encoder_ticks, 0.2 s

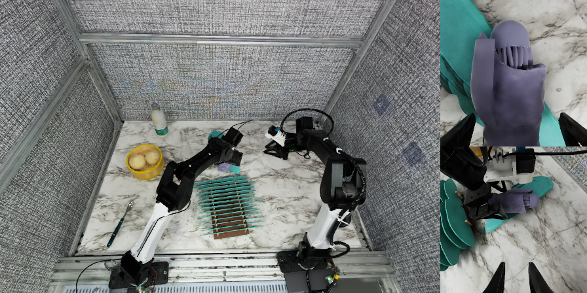R joints -7 109 82 -42 -49 -62, 429 -229 140, 33 71 -62, 90 -43 -1, 26. L joints -40 144 125 -44 -9 -16, 466 -59 38, 44 -17 -88, -37 -93 0, 91. Camera -123 50 896, 61 -7 -79, -8 -100 3
1965,3283,2980,1570,1495,1344,26,1588,3684,3469,1544,1946,1862,91

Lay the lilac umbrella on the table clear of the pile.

1965,3283,2980,1570,1495,1344,26,1592,3683,3426,1606,1947,1866,80
